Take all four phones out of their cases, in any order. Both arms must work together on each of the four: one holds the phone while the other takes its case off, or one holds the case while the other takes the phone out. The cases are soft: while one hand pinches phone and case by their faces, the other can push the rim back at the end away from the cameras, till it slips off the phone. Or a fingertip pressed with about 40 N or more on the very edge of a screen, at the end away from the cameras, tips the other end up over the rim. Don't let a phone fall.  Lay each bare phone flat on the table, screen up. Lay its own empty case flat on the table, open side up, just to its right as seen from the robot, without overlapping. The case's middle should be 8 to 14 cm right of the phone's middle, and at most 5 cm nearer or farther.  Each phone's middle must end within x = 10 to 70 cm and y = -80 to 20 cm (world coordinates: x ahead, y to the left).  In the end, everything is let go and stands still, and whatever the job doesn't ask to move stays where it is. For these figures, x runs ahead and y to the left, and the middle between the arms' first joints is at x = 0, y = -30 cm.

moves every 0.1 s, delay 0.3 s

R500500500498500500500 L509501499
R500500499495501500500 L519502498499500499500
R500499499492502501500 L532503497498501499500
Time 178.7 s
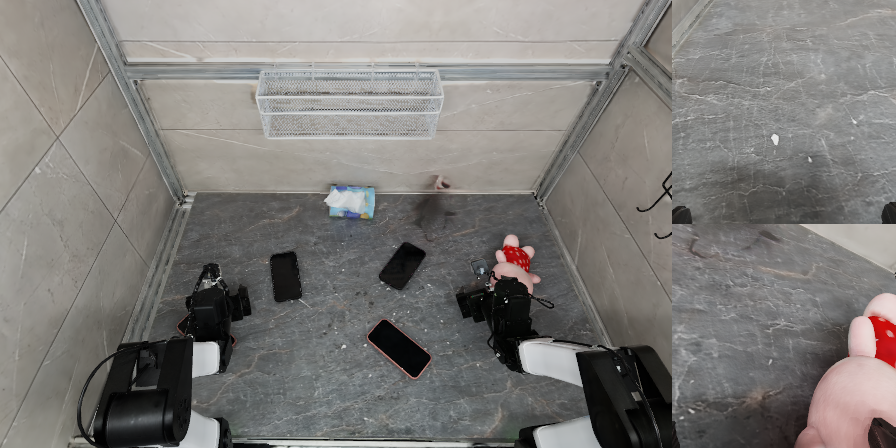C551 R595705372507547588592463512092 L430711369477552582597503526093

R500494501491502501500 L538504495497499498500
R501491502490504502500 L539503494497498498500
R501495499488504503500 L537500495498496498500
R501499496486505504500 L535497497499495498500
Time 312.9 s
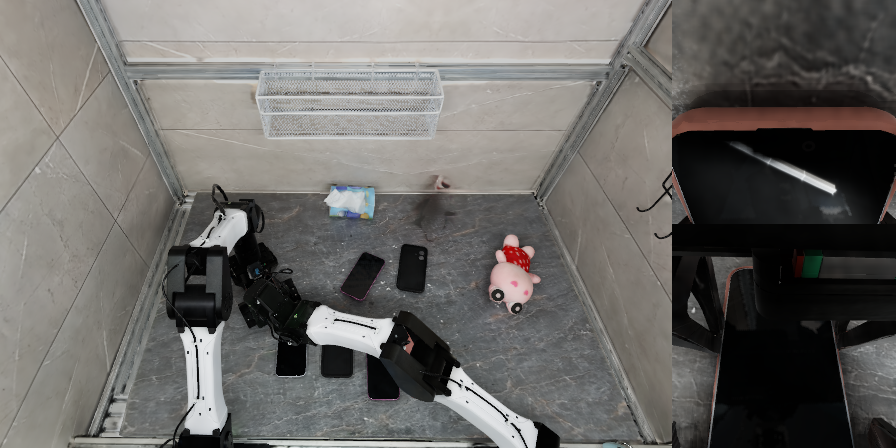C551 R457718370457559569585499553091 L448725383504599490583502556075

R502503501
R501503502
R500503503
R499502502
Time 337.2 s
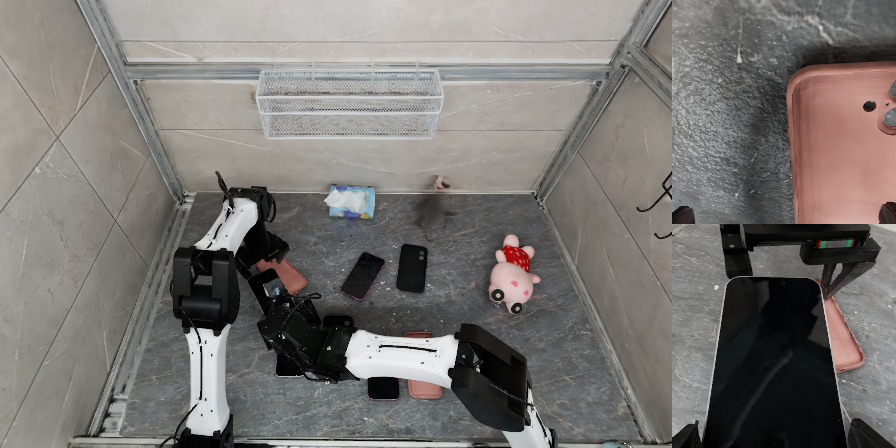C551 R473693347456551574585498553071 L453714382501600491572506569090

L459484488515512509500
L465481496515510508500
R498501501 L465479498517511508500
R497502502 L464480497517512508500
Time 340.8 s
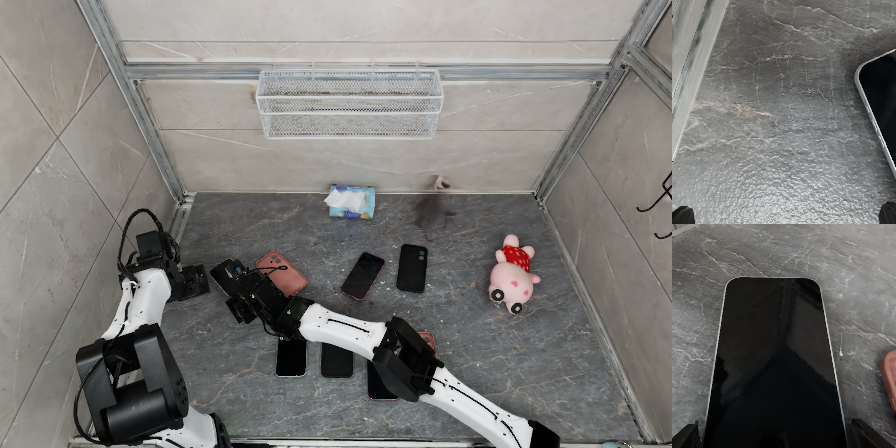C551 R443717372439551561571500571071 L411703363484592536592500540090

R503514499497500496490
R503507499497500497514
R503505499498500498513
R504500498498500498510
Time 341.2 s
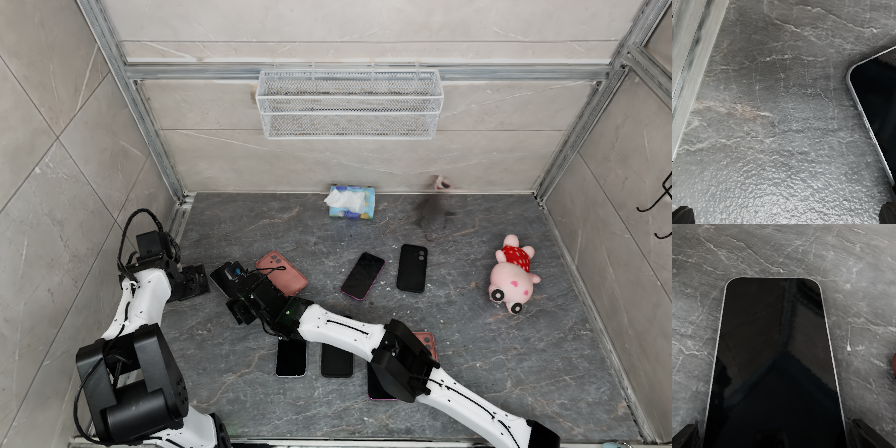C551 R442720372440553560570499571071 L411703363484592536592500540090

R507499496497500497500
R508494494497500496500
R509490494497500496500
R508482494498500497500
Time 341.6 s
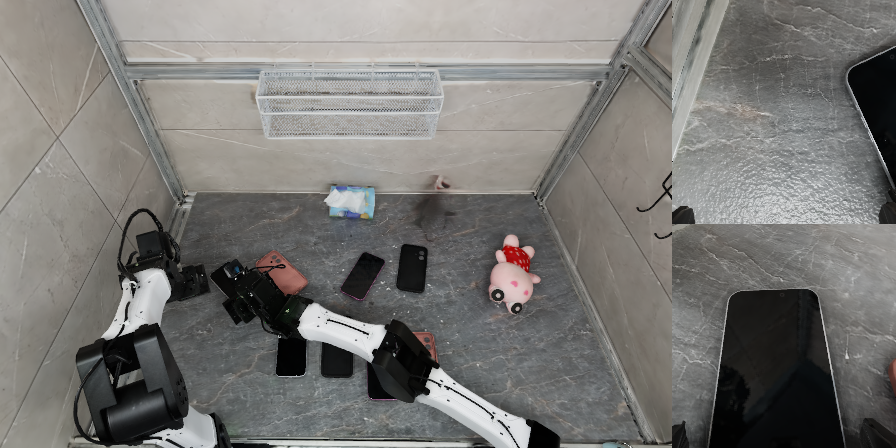C551 R442718373439552560570500571083 L411703363484592536592500540090

R507477494
R507477494
R507482494498500498500
R508487493497500497500
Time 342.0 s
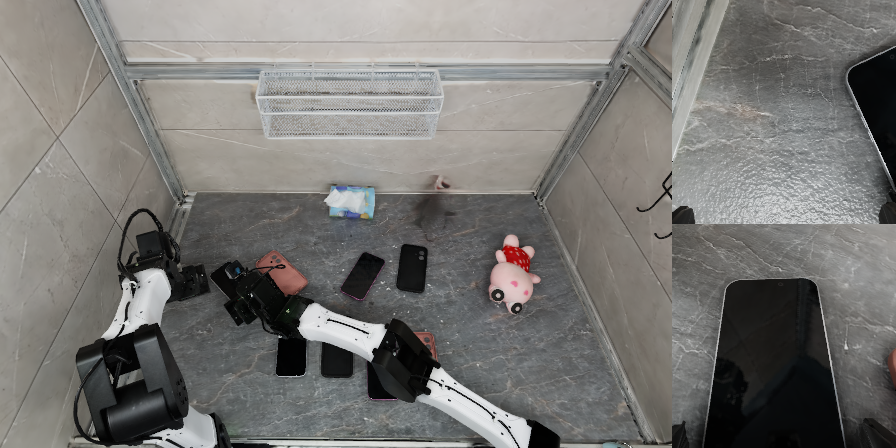C551 R443718372440554559570499571083 L411703363484592536592500540090

R508489493497500497500
R508492493497500496500
R507493493497500497500
R507494494497500497500
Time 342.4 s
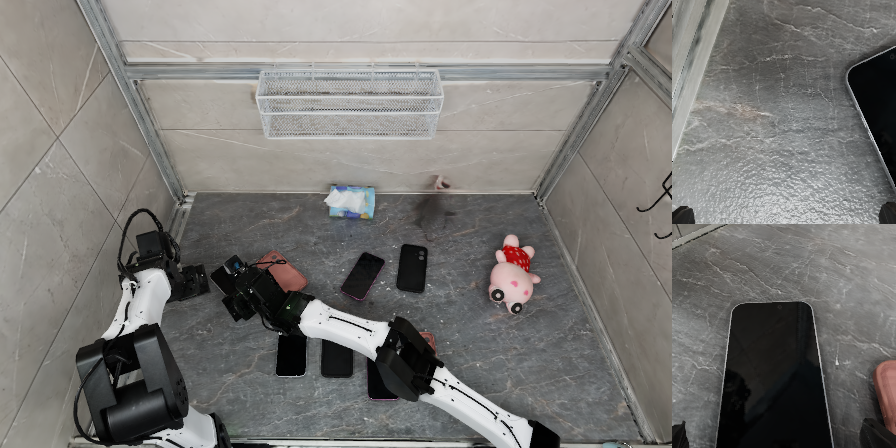C551 R443713372439552560570500571083 L411703363484592536592500540090

R506494494497500497500
R506493494498500497500
R506493494498500497500
R505492495
R503494497
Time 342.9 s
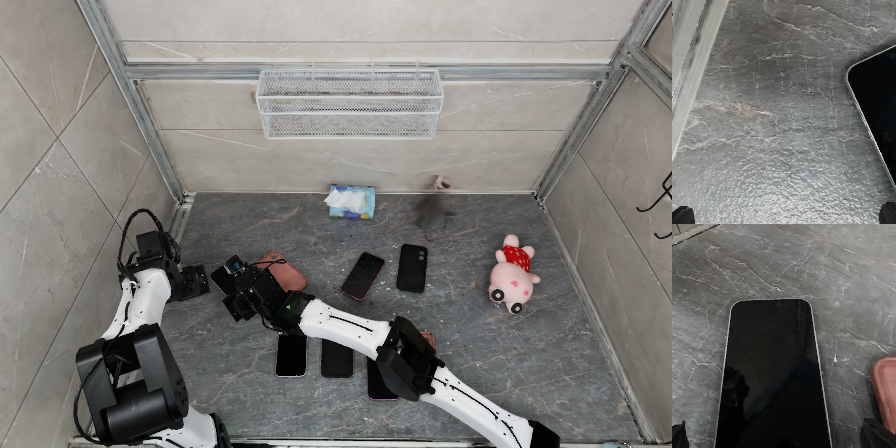C551 R443713372440553560570499571083 L411703363484592536592500540090

R502500498
R501506499
R501509499
R500506500
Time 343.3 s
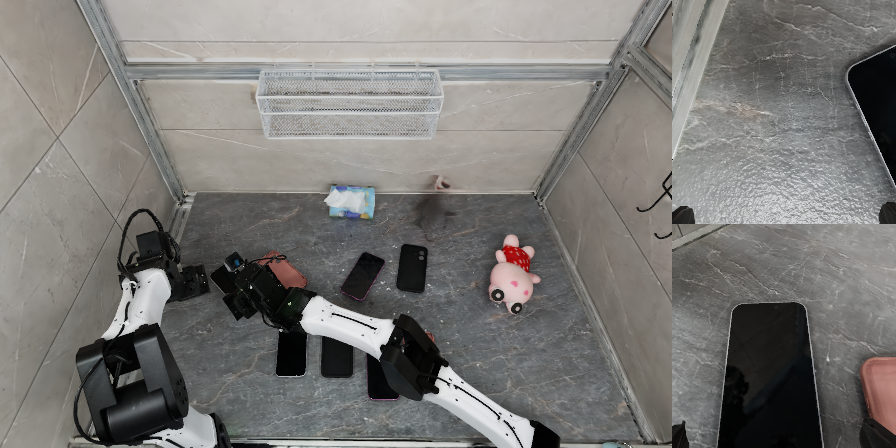C551 R444709371440554559570499571083 L411703363484592536592500540090

R500505500
R500505501
R500505501
R499504500
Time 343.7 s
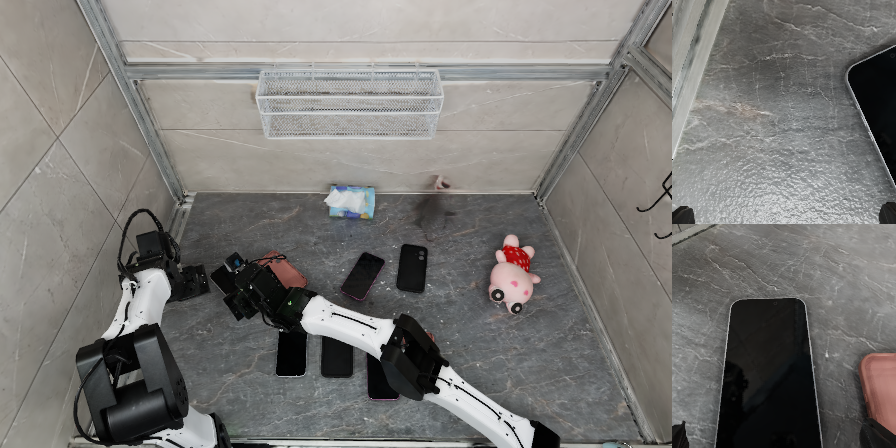C551 R445710371441555559570499571083 L411703363484592536592500540090

R499504500
R500504501
R500504501
R499504500
R499504500
R500504500
R500503501
R500503501
R500503500
R507493496499500499509
R515482492498500498509
R528478486496499497505
R534459484497499499500
R532445485498498503500
R530444488499498505500
R532456488498498503500
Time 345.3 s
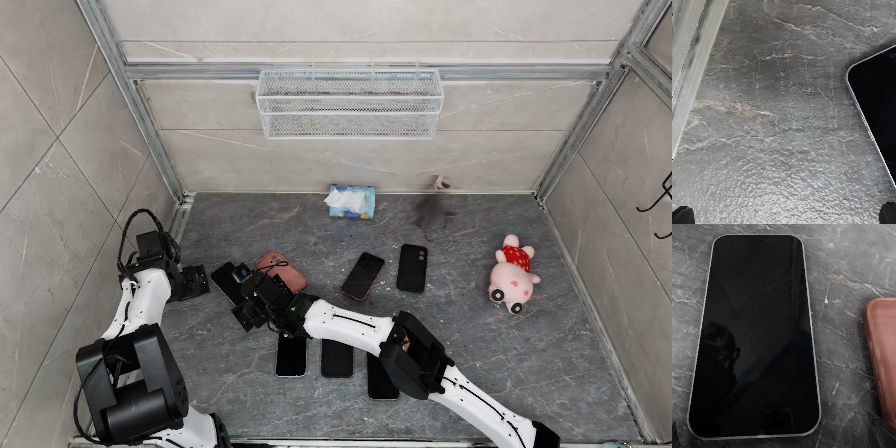C551 R452718367447565555570496571091 L411703363484592536592500540090

R538472486496498499500
R528480489497498499500
R529481487496498499500
R532480485496497498500
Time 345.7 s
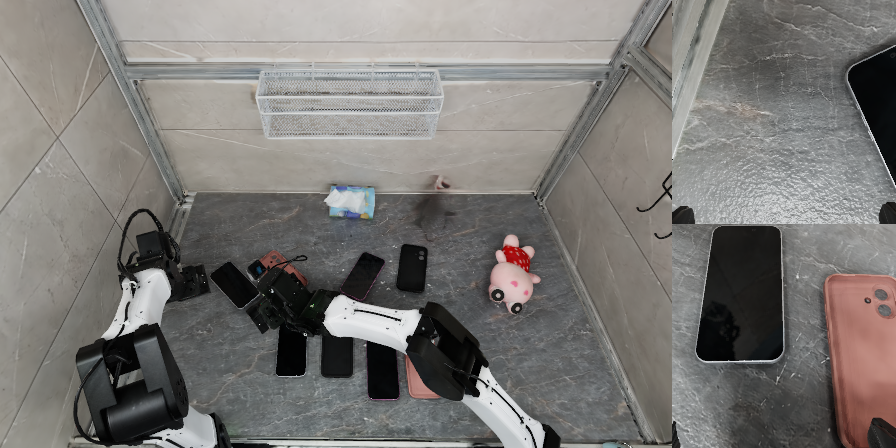C551 R464708362448567553569497572091 L411703363484592536592500540090

R540480482495497497500
R530477487497498499500
R532478487496497498500
R535483484495497496500
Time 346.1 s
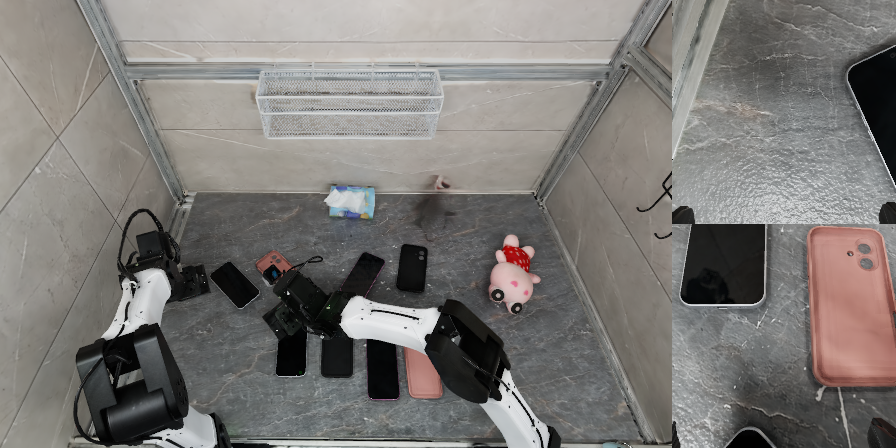C551 R474709357450572549569498573091 L411703363484592536592500540090

R544489479494496493500
R536489483495497494500
R536488483495496494500
R538489481495496494500
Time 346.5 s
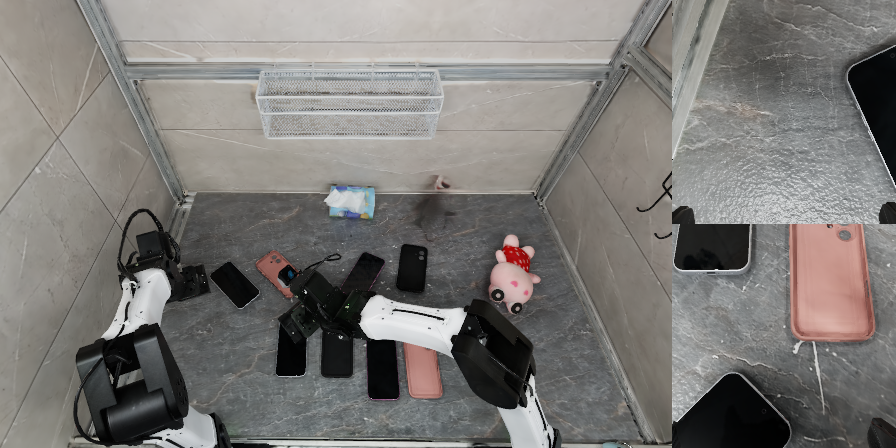C551 R484705354452575546569500573091 L411703363484592536592500540090

R547493477493495492500
R537492482495496493500
R537491482495496494500
R539493479494495493500
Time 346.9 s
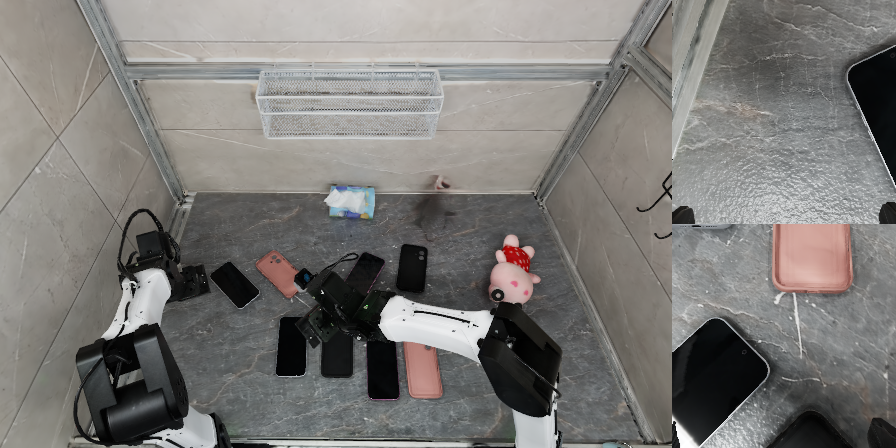C551 R494704350455579542568500573091 L411703363484592536592500540090

R548497475493495491500
R539495480494495493500
R537495480494495493500
R535497480494495493500
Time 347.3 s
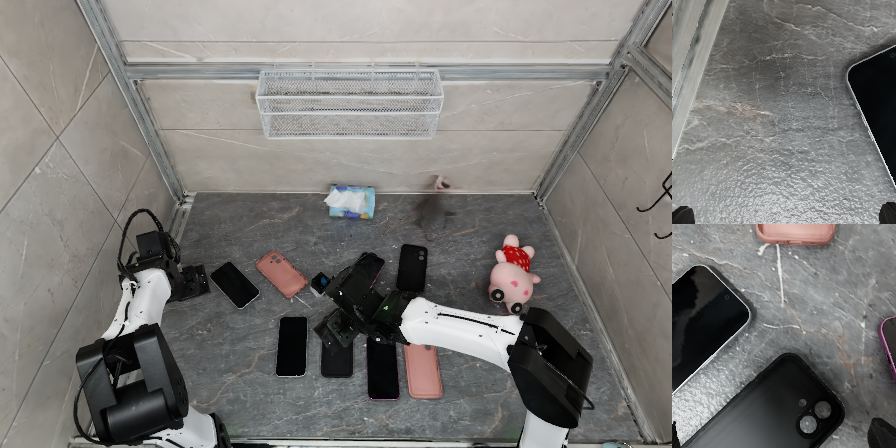C551 R505703346459583538567500574091 L411703363484592536592500540090

R536499479494495492500
R534498480494496493500
R529497482495496494500
R523498484495496495500
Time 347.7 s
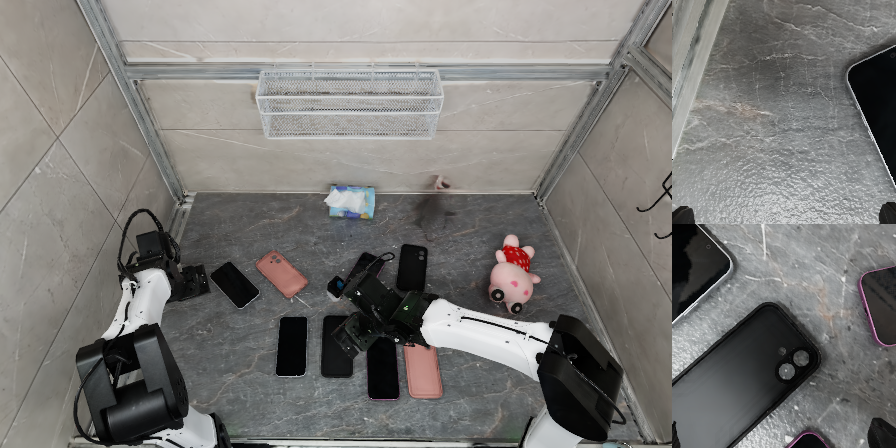C551 R514702342462586535567499575091 L411703363484592536592500540090

R521499485495496495500
R519500486496496495500
R520500486496496495500
R519499487496496495500
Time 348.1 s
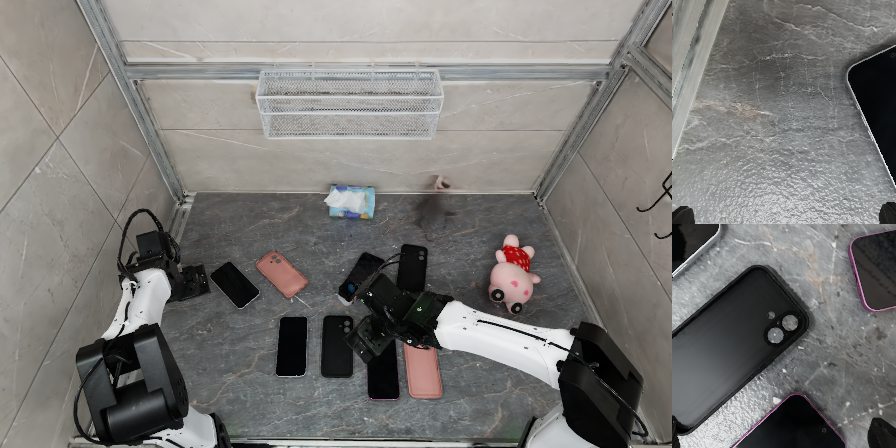C551 R520701340465588532566499575091 L411703363484592536592500540090

R519498487496497496500
R518498487496497496500
R517499487496497496500
R514499489496497497500
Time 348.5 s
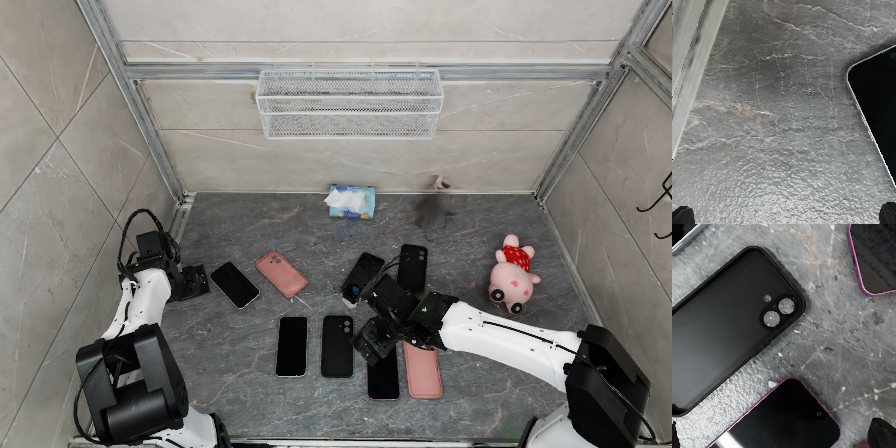C551 R523701339466589531565499576091 L411703363484592536592500540090

R512500490497497497500
R511500490497497497500
R510499490497497497500
R509498490497497497500
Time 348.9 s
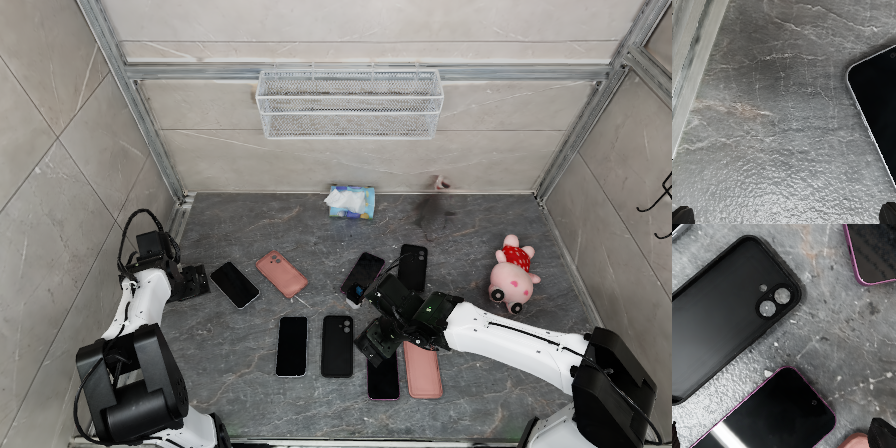C551 R525701338467590530566499575091 L411703363484592536592500540090

R509498490497497497500
R508498492498497498500
R505499494498498499500
R503501496
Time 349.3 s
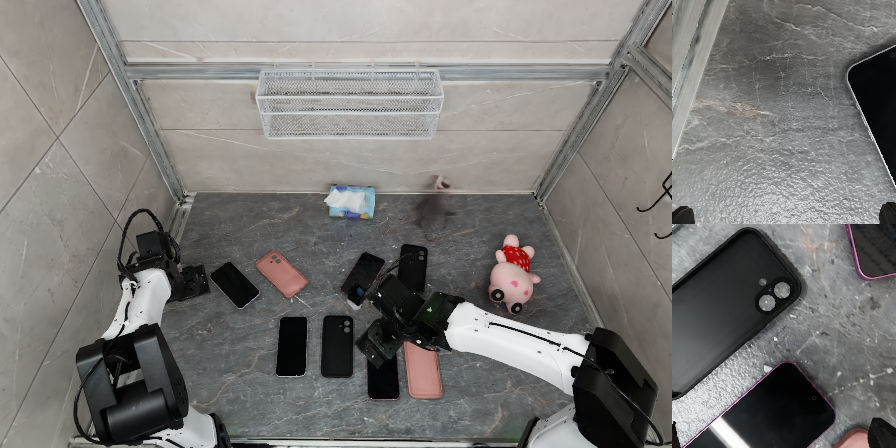C551 R526701337468590529565499576091 L411703363484592536592500540090

R501502498
R500502499
hold
hold
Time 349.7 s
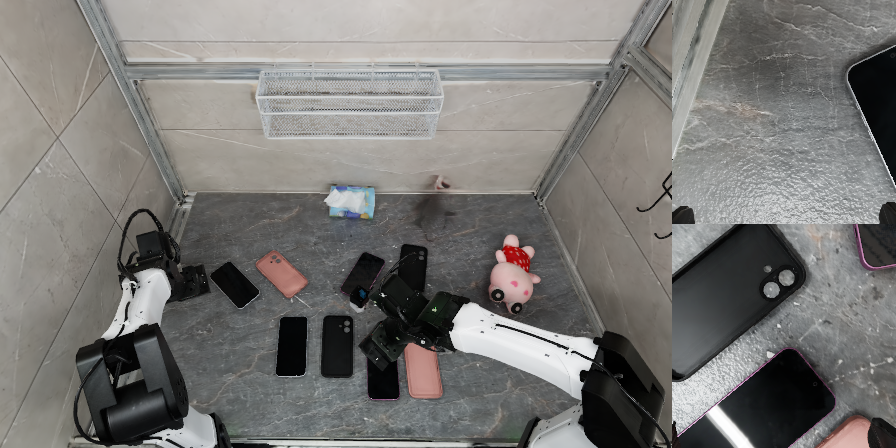C551 R527700336468591527563499577091 L411703363484592536592500540090

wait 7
R502502507500503500500
R505502513500507500500
R512505525500514500500
R516507535500520500500
R511505529501517500500
R511503533502519500500
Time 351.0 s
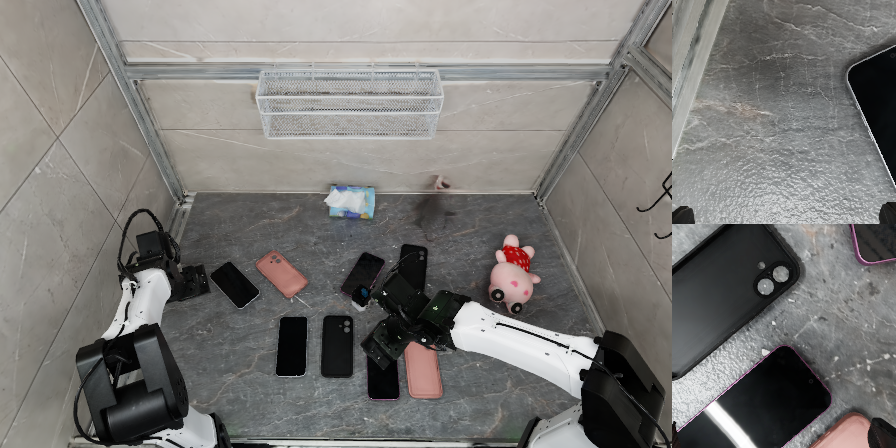C551 R528700336469591527564500577091 L411703363484592536592500540090

R511499539503521501500
R508497535503518501500
R512498540503521501500
R513498541503522501500
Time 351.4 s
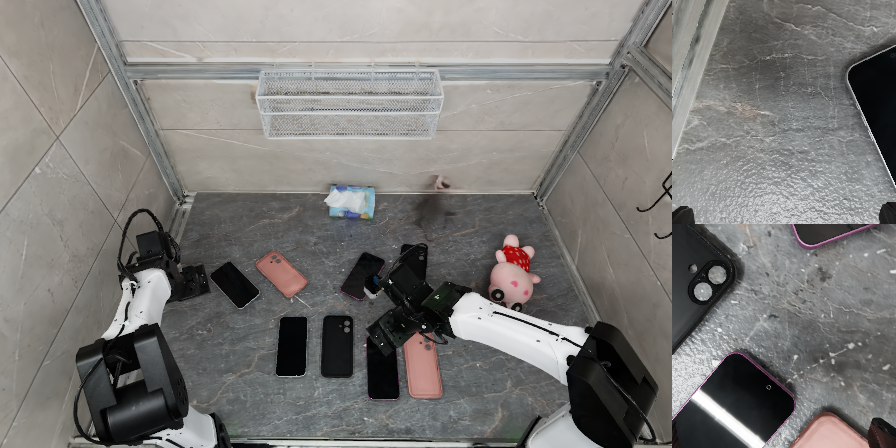C551 R534704344475592529577500564091 L411703363484592536592500540091

R510498535503519501500
R513499539503521500500
R515500540503523500500
R511498535503519500500
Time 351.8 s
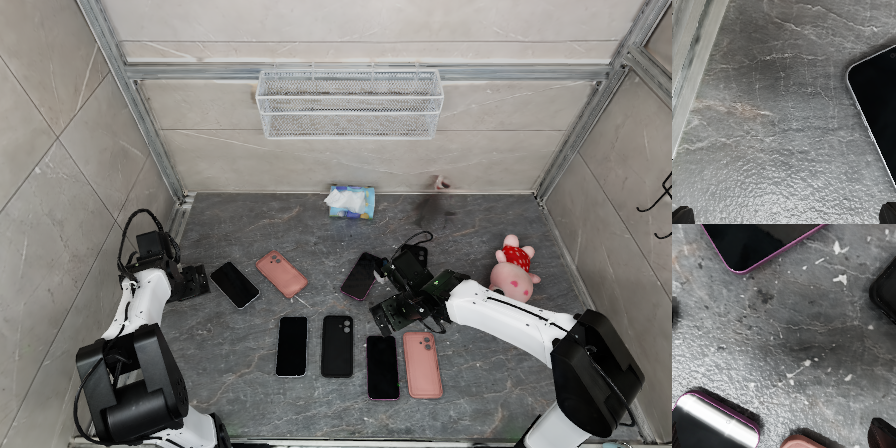C551 R539705354481592534588501548091 L411703363484592536592500540091

R516500537503521499500
R517500539503523499500
R513500533503519499500
R518502535502521498500
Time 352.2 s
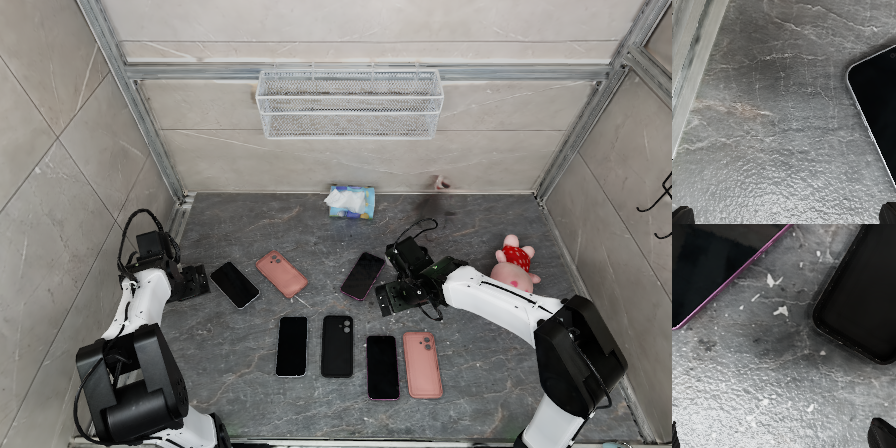C551 R543707364487592537595501531091 L411703363484592536592500540091

R519502532501522498500
R516500531501520498500
R517501528501519498500
R516501522501516497500
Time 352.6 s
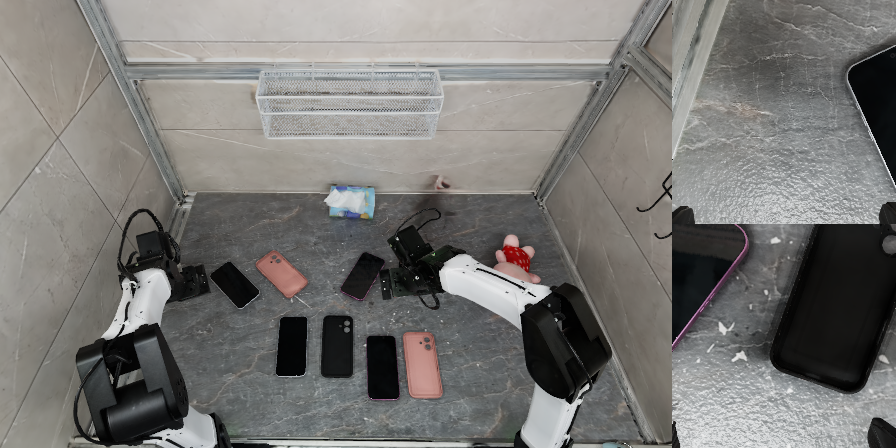C551 R547708373494592540599501513091 L411703363484592536592500540091

R514502520500515497500
R513502518500513497500
R512501515500512497500
R511500512501510497500
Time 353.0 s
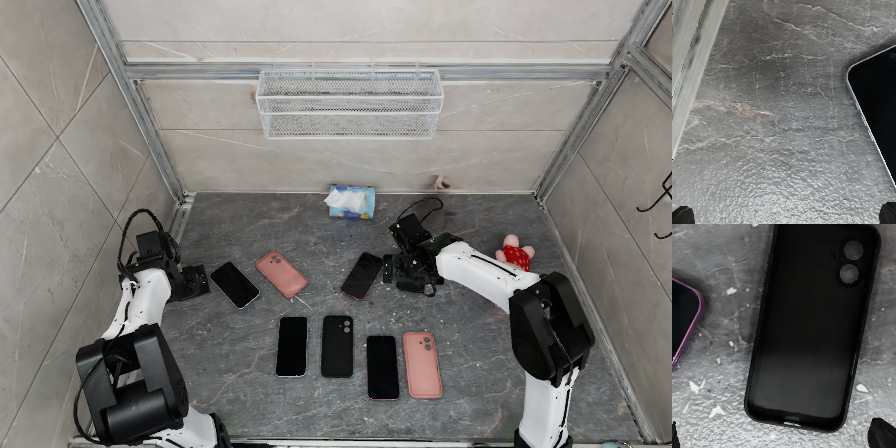C551 R550708381500591541600501499091 L411703363484592536592500540091

R510500510501509497500
R509500511501508497500
R510501512500508497500
R510501513500508497500
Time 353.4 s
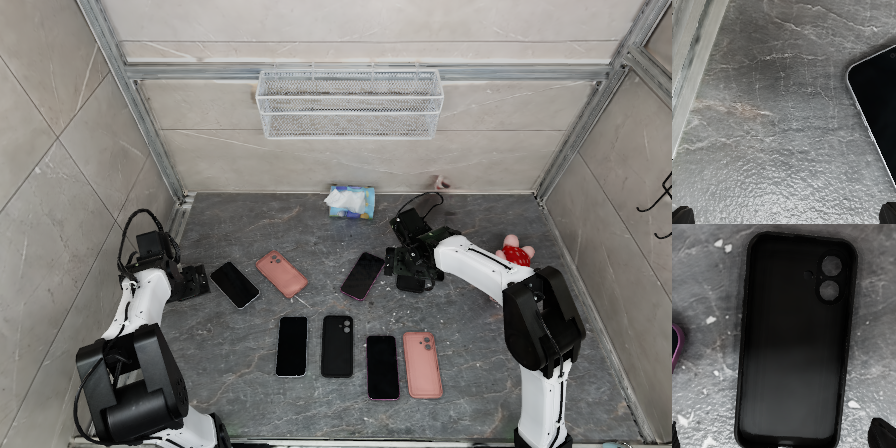C551 R552709385504591540599501488091 L411703363484592536592500540091

R509500509500507497500
R507500506501505497500
R506499503501504497500
R505499503501503497500
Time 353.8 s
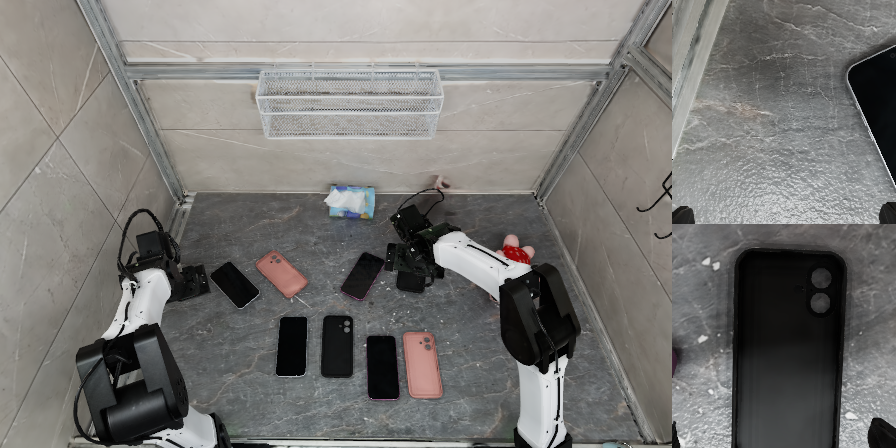C551 R553710388506592540599501483091 L411703363484592536592500540091

R505499503501503497500
R505499503501503497500
R504499503501503497500
R503500502
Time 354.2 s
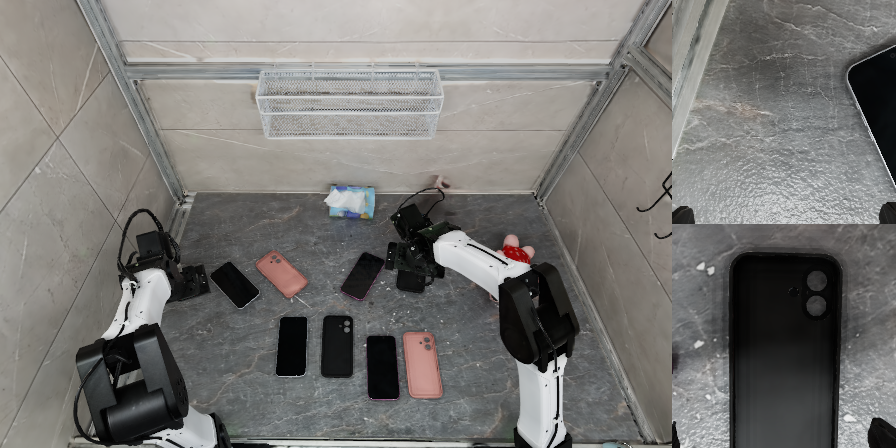C551 R554710388507591540598501482091 L411703363484592536592500540091

R502500502
hold
hold
hold
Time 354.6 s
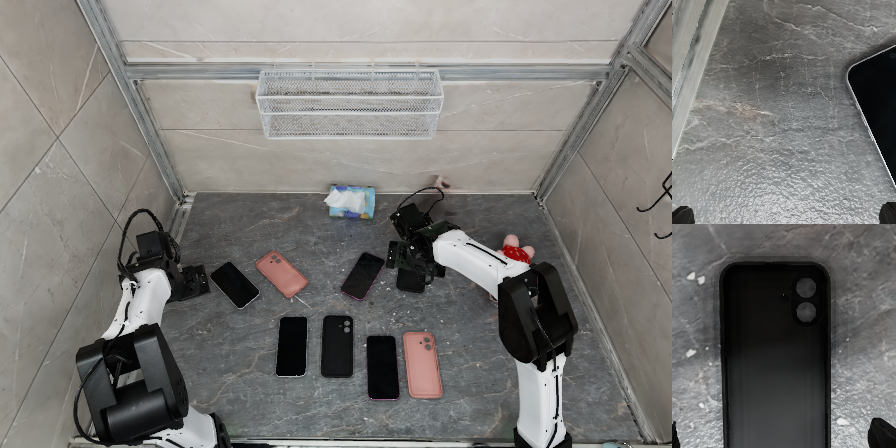C551 R555709389510591541598499479091 L411703363484592536592500540091

hold
R500504503
R502509506
R503517512
R503521517
R501516517
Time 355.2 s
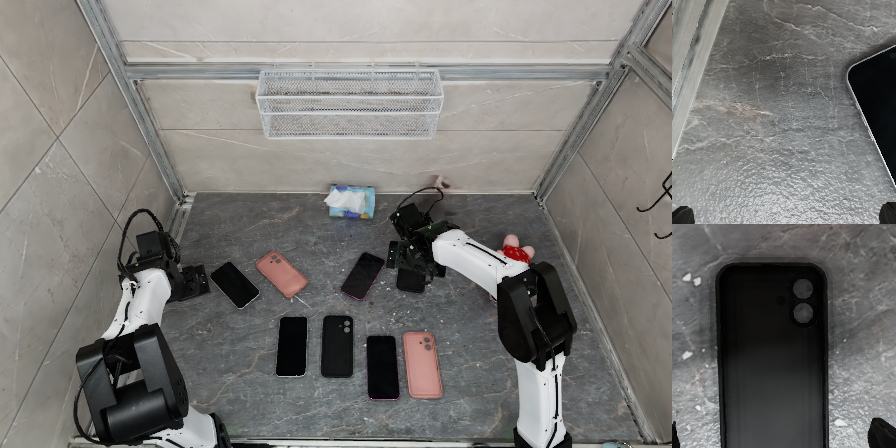C551 R555710389511591540598498479091 L411703363484592536592500540091

R499510514
R497504512502498502500
R496500510502498502500
R497499508502498502500
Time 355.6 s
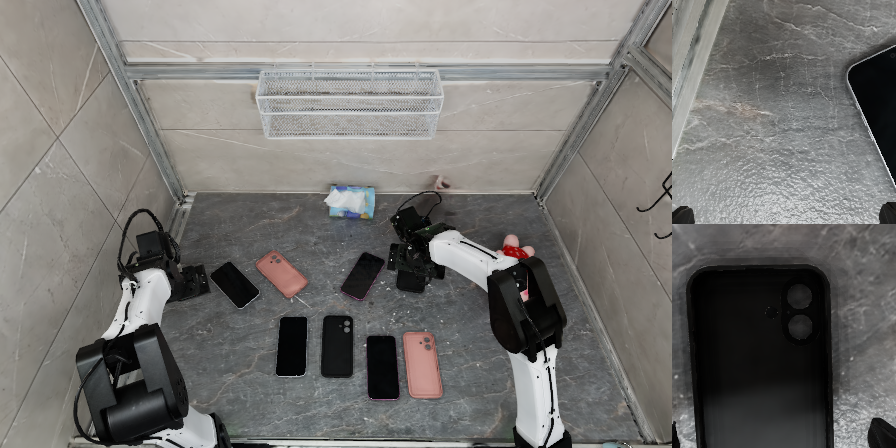C551 R557717392513592538597496477091 L411703363484592536592500540091

R498500505501498501500
R498500504
R498500503
R498500503
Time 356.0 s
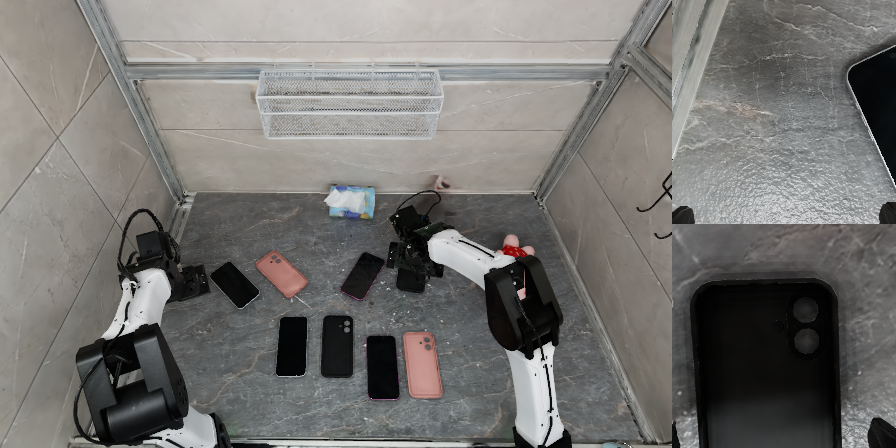C551 R557717394512591539597497476091 L411703363484592536592500540091

R498503503
R498506502
R498511500
R499513499
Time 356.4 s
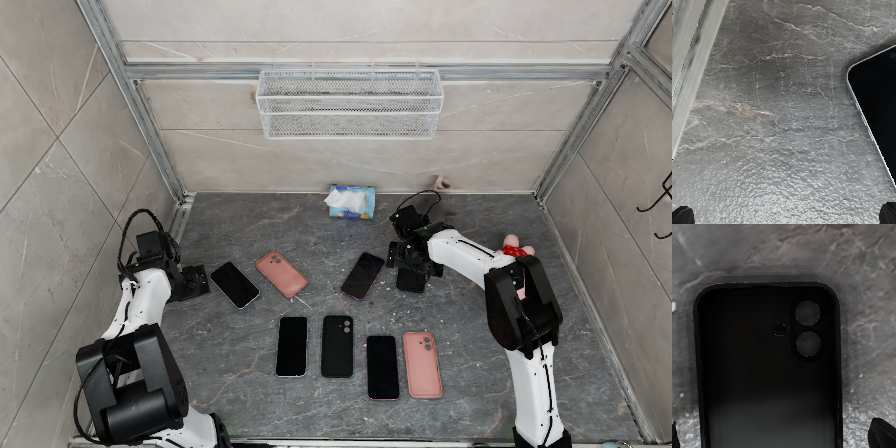C551 R557717394512591539597497477091 L411703363484592536592500540091

R500515497
R501517495
R501517494
R501517493497499500500
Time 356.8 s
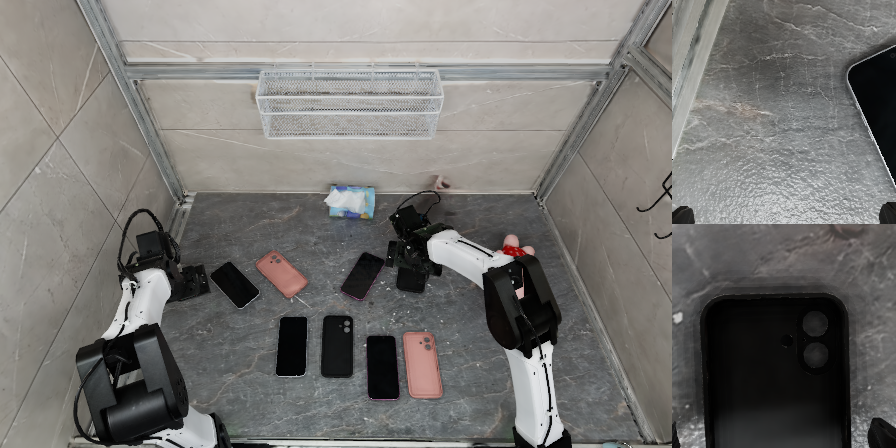C551 R556718396511590541597498478091 L411703363484592536592500540091

R500514494497499501500
R500512494
R500511493497499500500
R501511493497499500500
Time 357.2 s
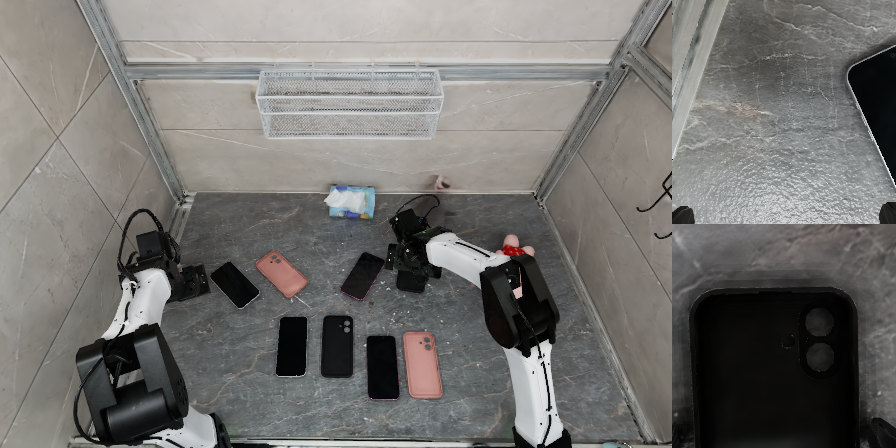C551 R556721396511590541597498478091 L411703363484592536592500540091

R501511492497499500500
R501511492497499500500
R501510491496499500500
R502510490496499499500
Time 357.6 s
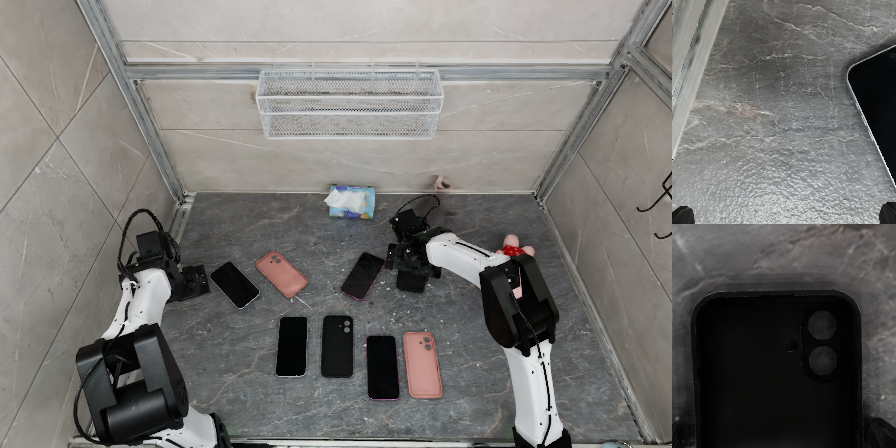C551 R556721396511590541597498478091 L411703363484592535592500540091

R502510490495499499500
R502510490495499499500
R503510490495499499500
R502509490495499499466
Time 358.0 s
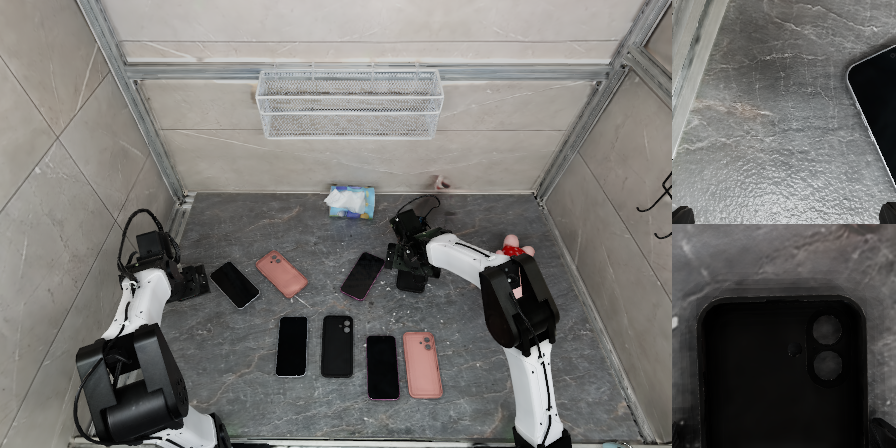C551 R556722397510590543598500478091 L411703363484592535592500540091

R502510490495499499466
R503510490495500499481
R503509490495500499483
R503509490495500499483
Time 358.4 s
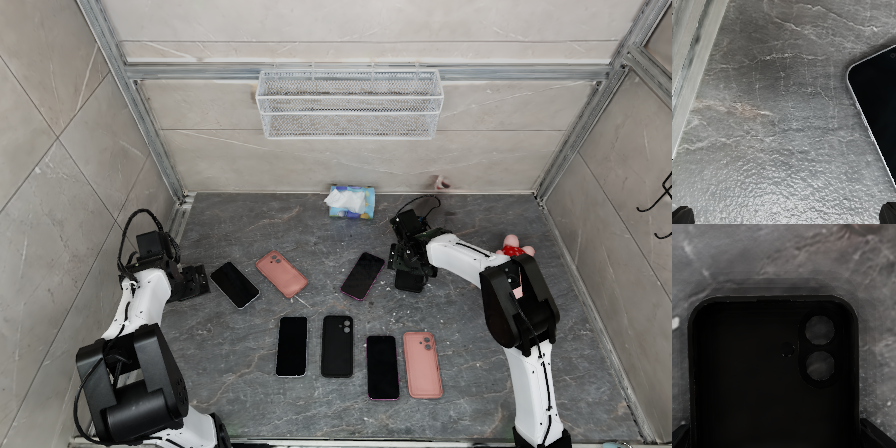C551 R556722397510590543598500478075 L411703363484592535592500540091

R503509490495500499483
R503502492496501499490
R503494493497501499490
R503475498500503499490
R503457502502504499490
R500446501504508500490
R495437504509512501490
R488446493509518502490
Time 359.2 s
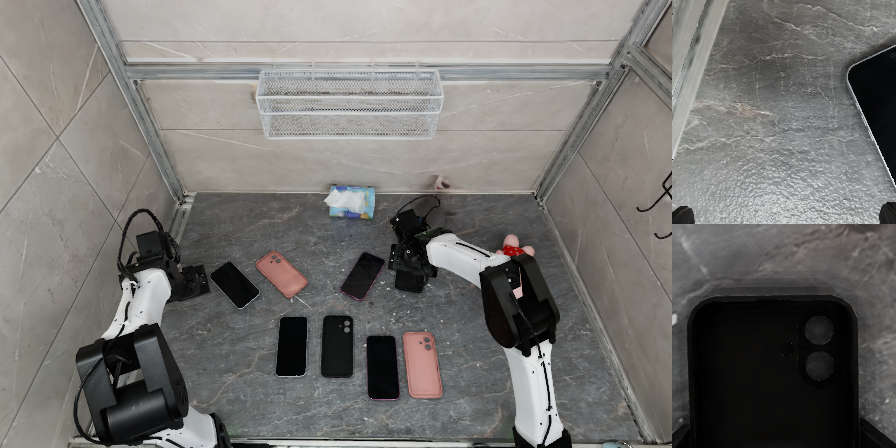C551 R556721396510591541598499478075 L411703363484592535592500540091

R483456482509523502490
R481471478508523502490
R484483482508522502490
R493493492509518502490
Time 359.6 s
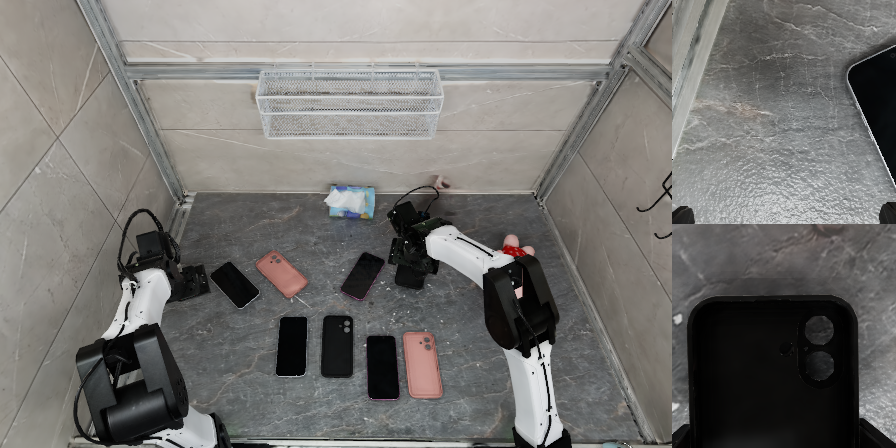C551 R555715394515591538595497469075 L411703363484592535592500540091

R499503499508514501490
R503510499504509500490
R500512500502505500490
R498509501502503500490
